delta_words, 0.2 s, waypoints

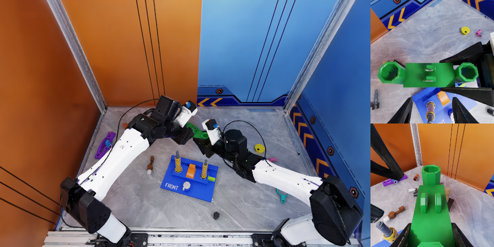R 56 641 485, -67 26 69, 72 2 69, 46. L 0 589 473, 50 72 48, 70 0 -72, 54. Camera 872, -1 75 66, 100 1 0

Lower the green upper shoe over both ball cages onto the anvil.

R left 4 down 7 near 3 tipaway 1 tipright 1 close 46 L left 1 up 5 away 3 ccw 1 tipright 1 open 1
